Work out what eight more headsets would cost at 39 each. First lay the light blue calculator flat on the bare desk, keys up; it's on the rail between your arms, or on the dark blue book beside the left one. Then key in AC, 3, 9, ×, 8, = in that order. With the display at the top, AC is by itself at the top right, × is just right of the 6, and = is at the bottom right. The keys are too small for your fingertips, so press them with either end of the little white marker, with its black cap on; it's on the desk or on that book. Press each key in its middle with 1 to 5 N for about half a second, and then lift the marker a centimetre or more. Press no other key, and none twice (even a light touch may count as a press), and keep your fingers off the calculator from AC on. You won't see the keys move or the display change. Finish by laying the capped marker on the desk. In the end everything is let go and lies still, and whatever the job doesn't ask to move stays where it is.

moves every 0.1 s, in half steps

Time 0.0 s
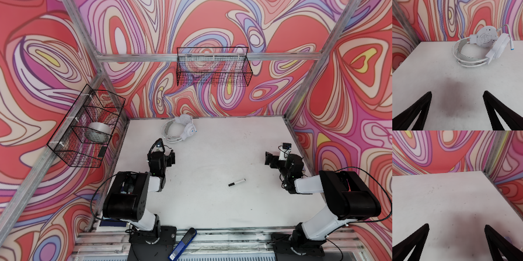C550 R604702376504540592600505493093 L449700376490543590599504509093

L500506494490496499492
L498514487481494500492
L496516474468488501484
L493506469463484503487
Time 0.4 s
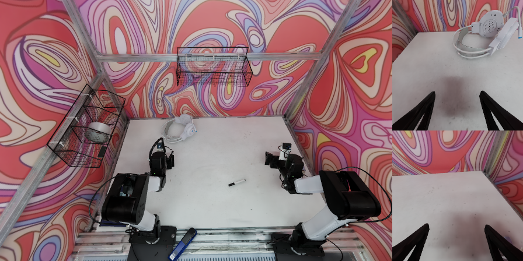C550 R604702376504540592600505493093 L449705373488554584599505511078

L488502450454478507477
L480512429442474511483
L470516399432470517477
L463516376426470521485
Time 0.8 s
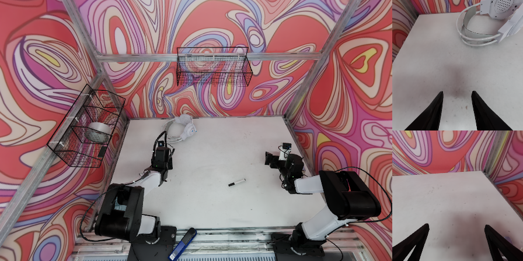C550 R604702376504540592600505493093 L448704365479571567598512517048

L455504354426470530483
L446492341427470534490
L439474333429472541491
L431458328431474548495
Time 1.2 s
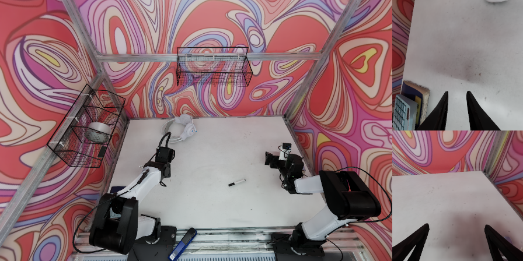C550 R604702376504540592600505493093 L444703346463585538593531521032

L425442328434480553500
L421428329434482557500
L420422344441486557500
L424418359445490556500
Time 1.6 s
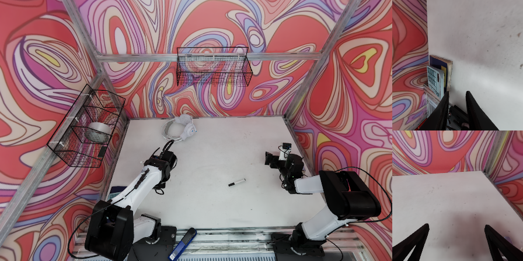C550 R604702376504540592600505493093 L436696326444582512583554515031

L433420383455494551500
L440422402461498546500
L454436433472500535500
L465450456484500526500
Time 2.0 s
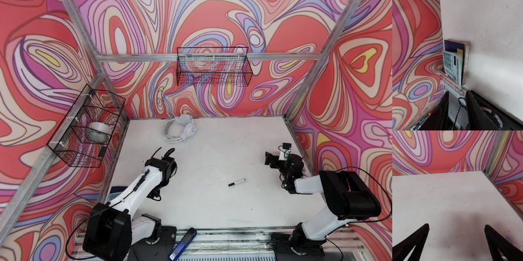C550 R604702376504540592600505493093 L431690314433574498574567506031

L475460473490500520500
L479466481493502517500
L481470486493502515500
L483470486493502515500
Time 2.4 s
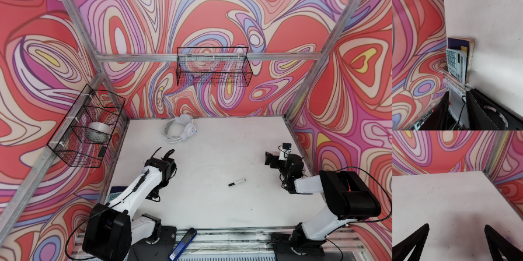C550 R604702376504540592600505493093 L430688313430571497571570506031

L485476487495502511500
L489482488493502508500
L493490489494500505500
L496496493
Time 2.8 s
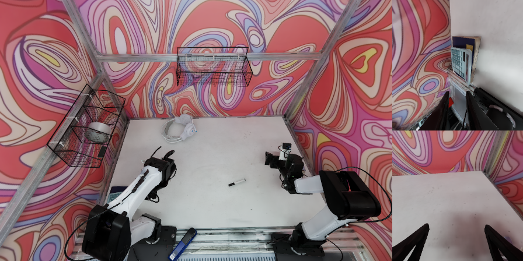C550 R604702376504540592600505493093 L428685312427568496568573504031

hold
hold
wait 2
L498520501
L494538500500498500500
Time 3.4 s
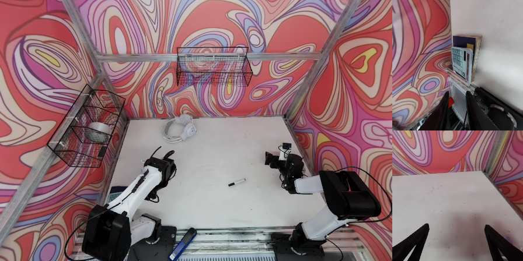C550 R604702376504540592600505493093 L428686312427568496568573504031

L487564500500496500500
L484584499
L479586506500496500500
L478584510
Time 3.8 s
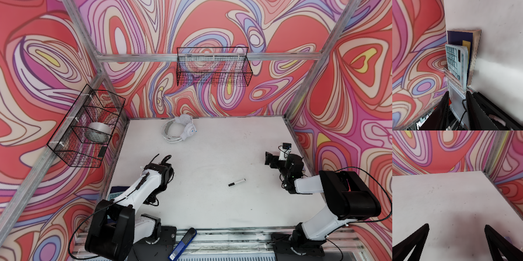C550 R604702376504540592600505493093 L425696309427567491567574505031

L474570515
L473560515506504500500
L471548514506504500500
L471542514504506501500
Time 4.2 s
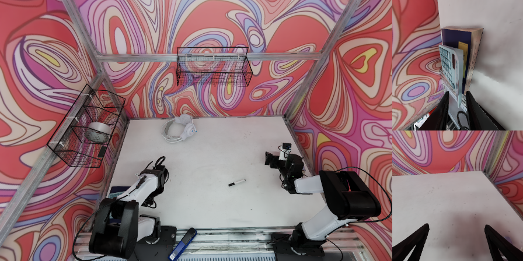C550 R604702376504540592600505493093 L420704309427568490567574507031

L473536513502508501500
L478530512502508501500
L486520512504508501500
L492514512504506501500
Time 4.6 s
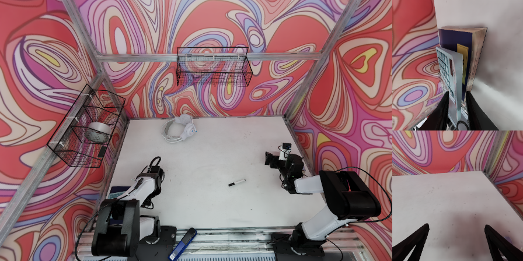C550 R604702376504540592600505493093 L417708310427568491567574506031

L495508509504506501500
L496508505
L498508501
L498508499
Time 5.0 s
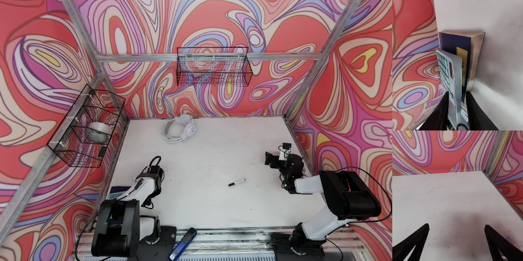C550 R604702376504540592600505493093 L417708311427568492567574505031

L498506499
hold
hold
hold
